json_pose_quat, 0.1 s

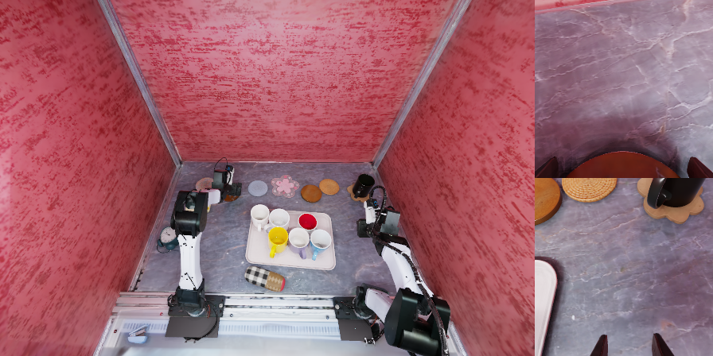R 294 -356 111, 70 0 -72, 0 -100 0, 32. L 562 240 21, 73 -15 -66, -19 -98 0, 93. Camera -149 37 928, 64 1 -76, 1 -100 0
{"right": {"position": [0.294, -0.356, 0.111], "rotation": [0.002, 0.927, -0.001, 0.375], "gripper": 0.032}, "left": {"position": [0.562, 0.240, 0.021], "rotation": [0.040, 0.908, -0.089, 0.408], "gripper": 0.093}}

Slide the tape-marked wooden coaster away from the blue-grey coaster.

{"right": {"gripper": 0.031}, "left": {"position": [0.570, 0.244, 0.051], "rotation": [0.037, 0.917, -0.086, 0.387]}}
